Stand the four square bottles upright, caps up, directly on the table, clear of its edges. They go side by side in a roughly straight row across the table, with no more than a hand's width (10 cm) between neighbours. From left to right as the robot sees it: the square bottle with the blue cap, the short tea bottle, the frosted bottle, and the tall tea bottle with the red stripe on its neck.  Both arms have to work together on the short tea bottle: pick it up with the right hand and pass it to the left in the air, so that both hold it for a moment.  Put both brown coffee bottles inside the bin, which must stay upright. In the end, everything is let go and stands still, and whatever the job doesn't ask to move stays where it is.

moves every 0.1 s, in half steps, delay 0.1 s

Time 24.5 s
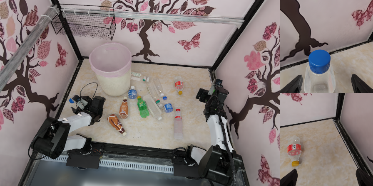C557 R604681368529551581594502465090 L401699360418524552552493585076

L525468457482500502500
L531474454476504499500
L556488445464510486500
L578506437451514477500
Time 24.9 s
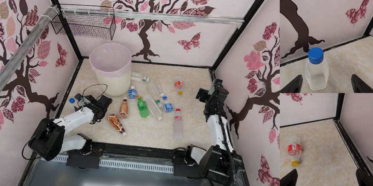C557 R604681368529551581594502465090 L410694358424533556557494582076

L600518422440512470496
L609524409434508467500
L615526397430502468493
L618526388430500468495
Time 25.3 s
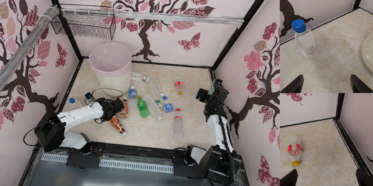C557 R604681368529551581594502465090 L434696351442562553568500573071

L620524382430498472492
L619522380433498473495
L615522380435498475493
L614520383437498477495
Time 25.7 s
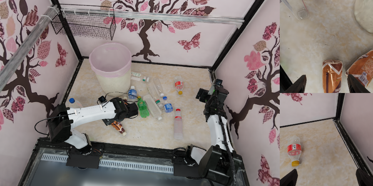C557 R604681368529551581594502465090 L459699336462586533573506568062

L597520395444498482493
L584520406452498487495
L548530428463496496500
L526538447474496499500
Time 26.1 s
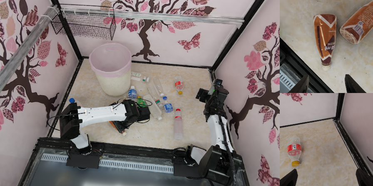C557 R604681368529551581594502465090 L476702323475596512576512564055

L502536468484496504500
L490532481491496507500
L481526488493498511500
L477520491495498513500
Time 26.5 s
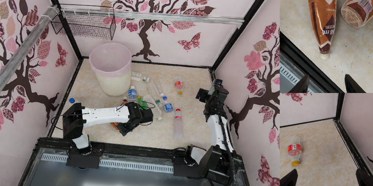C557 R604681368529551581594502465090 L480705320479598506575512565055

L477516492498498514500
L473514493498498514500
L471514495498498516500
L471514493498500516500
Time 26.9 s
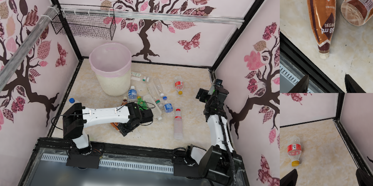C557 R604681368529551581594502465090 L480705320480598506575511565055

L471514493498500516500
L471514493498500516500
L471514493498500516500
L471514493498500516500
L475510495498498514500
L480504498499498510500
L486498500499498506500
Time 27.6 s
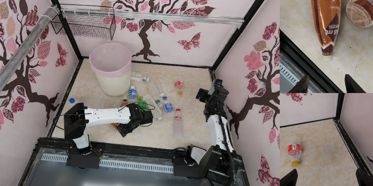C557 R604681368529551581594502465090 L478707319475597505575516565055

L488498499
L490498501
L490498501
L490498501
L490498499
L490498499
L490498499
L490498501
L490498501
L492498499
L494498499
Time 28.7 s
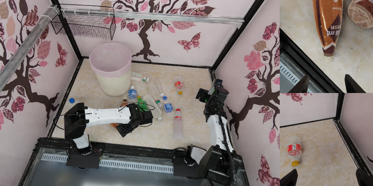C557 R604681368529551581594502465090 L477707319475597505575516565055

L494498501
L494518503
L496536502500498504500
L496564504500496504500
L503576508502494500500
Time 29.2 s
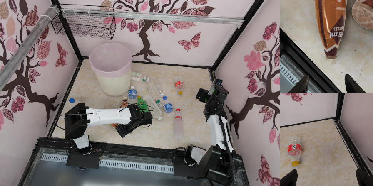C557 R604681368529551581594502465090 L476712318471596504574520565055

L507560509504494496500
L511550509503494494500
L513542511505496491500
L509538509503496494500
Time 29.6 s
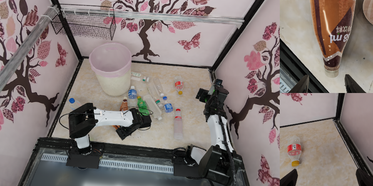C557 R604681368529551581594502465090 L475721318470595504573520566055

L505536508504498496500
L507530507504498496500
L505528508
L505522508
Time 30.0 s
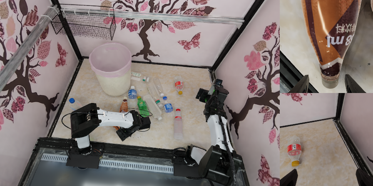C557 R604681368529551581594502465090 L475726318471596504572519566055

L503520506
L503518506
L501518506
L503512506502498498480
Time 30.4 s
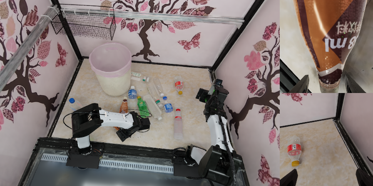C557 R604681368529551581594502465090 L474729318471596504572519566055

L505506506502498498480
L505502506502498498484
L505502506502498498494
L503500506500498498494
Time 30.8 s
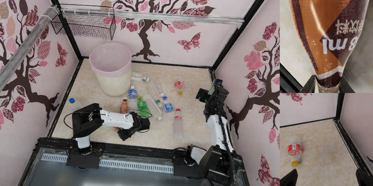C557 R604681368529551581594502465090 L475729318472596504572518566031

L502500504
L504500504500498498495
L504498504
L504498504500498498472
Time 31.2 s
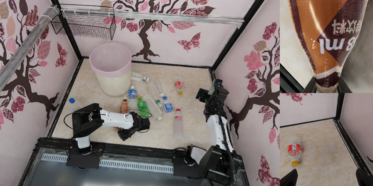C557 R604681368529551581594502465090 L475729318472596504572518566028

L504498504500498498472
L504498504500498498473
L504498504500498498473
L504498504500498498473
L504498504
